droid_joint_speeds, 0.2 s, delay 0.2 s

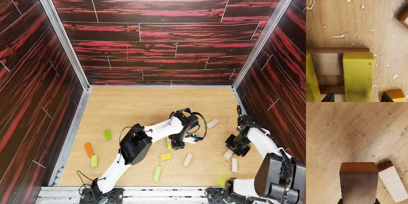R joints -16 79 48 -59 0 32, 201 -360 67, -1 0 -100, -74 -67 0, 29. L joints -56 134 113 -70 0 33, 252 -69 43, 0 1 -100, -100 0 0, 49. Camera -109 62 881, 62 0 -78, 0 -100 0

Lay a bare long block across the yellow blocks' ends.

[0.00, 0.00, 0.00, 0.00, 0.00, 0.00, 0.80, 0.14, -0.55, -0.79, 0.25, 0.00, -0.43, 0.45]
